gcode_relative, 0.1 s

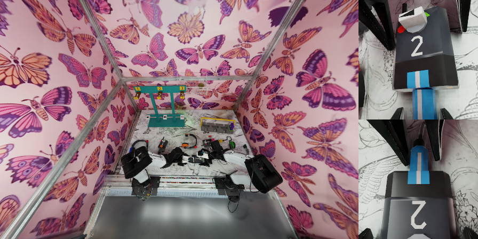R 165 -109 21, 1 73 -68, 100 -1 0, 85. L 168 -16 20, 23 -75 -62, -92 3 -38, 34. Camera -107 35 872, 63 3 -78, 2 -100 -2

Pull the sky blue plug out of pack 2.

T1 G91 G1 X0.3 Y0.1 Z0.3 A0.1 B-0.2 C0.0 S85.9
T2 G91 G1 X-0.4 Y0.1 Z-0.1 A0.0 B0.0 C0.0 S33.9
